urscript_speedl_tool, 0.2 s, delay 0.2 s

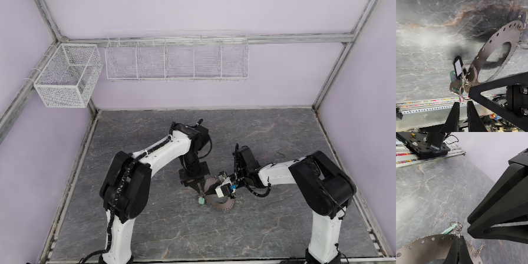R 35 796 372, -91 31 -27, -40 -50 77, 2. L 7 771 374, 26 91 -32, 95 -19 25, 9. Camera 871, 0 77 64, 100 0 0

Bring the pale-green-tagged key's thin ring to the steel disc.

speedl(in_tool([0.001, -0.001, 0.000, 0.01, 0.00, 0.01]), a=5) # right
rq_move(255) # right
speedl(in_tool([0.000, 0.000, 0.000, 0.01, 0.01, 0.00]), a=5) # left
rq_move(229) # left
